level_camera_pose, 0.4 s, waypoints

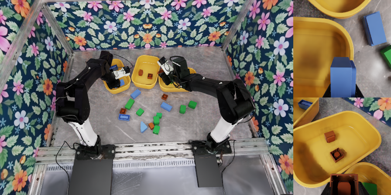R 83 765 576, -52 58 62, 72 -8 69, 31. L -183 793 520, 23 95 19, 47 7 -88, 23. Camera 896, -1 88 48, 100 1 0
R521691394448558562572492569031 L454698380523595519547507412023

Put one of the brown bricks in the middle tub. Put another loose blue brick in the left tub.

R504699418456567560571485569000 L452699401514595528585503448000
